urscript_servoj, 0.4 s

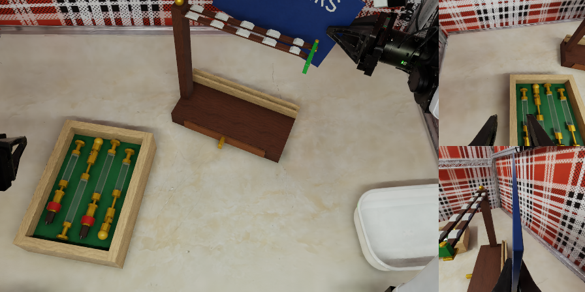R joints -10 105 76 14 -71 -12, 481 -232 280, 49 87 -8, 87 -49 -5, 3. L joints 18 53 42 -28 24 18, 297 327 209, 80 -17 -58, -20 -98 1, 30. Camera -6 0 755, 47 -4 -88, -2 -100 3
servoj([-0.1670, 1.8356, 1.3198, 0.2453, -1.2370, -0.2136]) # right
rq_move(247) # right
servoj([0.3071, 0.9174, 0.7277, -0.4965, 0.4162, 0.3110]) # left
rq_move(168) # left

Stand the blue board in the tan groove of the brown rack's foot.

servoj([-0.1320, 1.8864, 1.2185, 0.1275, -1.2245, -0.4652]) # right
rq_move(255) # right
